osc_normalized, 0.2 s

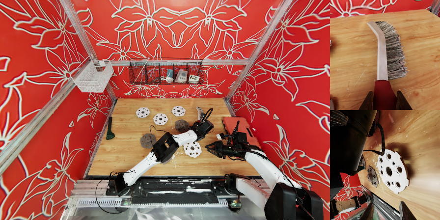R 199 -210 101, 32 74 -59, -25 -53 -81, 36. L 431 -211 38, 83 -23 -51, -26 -96 0, 30. Camera -60 64 791, 64 1 -76, 0 -100 -1

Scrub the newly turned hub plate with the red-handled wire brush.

[0.000, 0.000, 0.000, 0.000, 0.000, 0.000, 0.23, -0.004, 0.003, -0.019, 0.000, 0.000, 0.000, 1.00]
